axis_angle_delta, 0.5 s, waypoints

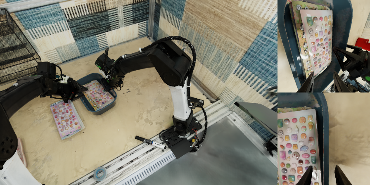R 387 -93 44, 38 20 -90, 14 -98 -16, 41. L 377 35 100, 8 -68 -73, 12 -72 68, 33. Camera -136 7 701, 51 -28 -81, -49 -87 0

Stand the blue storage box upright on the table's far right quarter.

right position: 0.1 0.0 0.0; rotation: 0.82 -0.21 0.54 0.4
left position: 0.3 -0.2 0.1; rotation: 0.39 -0.86 0.34 0.8; gripper: 3.4
